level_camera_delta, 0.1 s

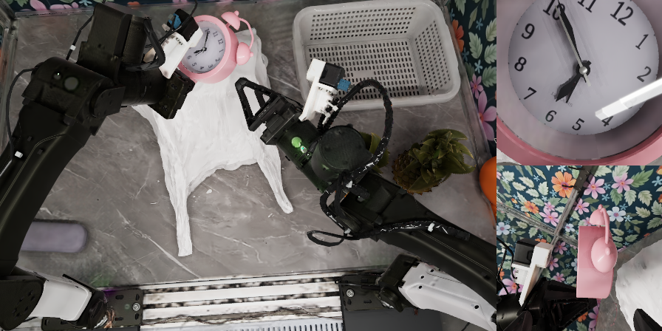R 4 562 309, -64 -2 77, 37 87 32, 78. L -111 608 346, 45 78 44, 77 -8 -64, 11. Camera 894, -1 95 31, 100 1 0

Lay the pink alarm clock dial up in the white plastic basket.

R500503499500500500499 L502482507507500497489
